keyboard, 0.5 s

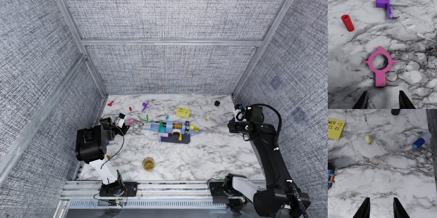R 388 661 417, 0 80 60, 100 1 -1, 30. L -274 846 532, 38 59 72, 89 -1 -46, 41. Camera 878, 0 78 63, 100 0 0

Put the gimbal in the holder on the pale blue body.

L> d3 f9 w7 x5
